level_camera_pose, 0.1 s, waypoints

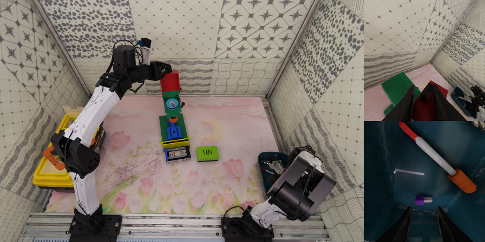R 429 842 258, 2 99 -14, 99 0 15, 49. L -70 474 634, 71 26 65, 69 -39 -61, 35. Camera 883, 0 80 60, 100 0 0
R607710315502599486599500515049 L483619408571526565569461439035

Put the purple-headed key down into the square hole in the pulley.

R607711315502599490598500519050 L483619408572528564569460440035
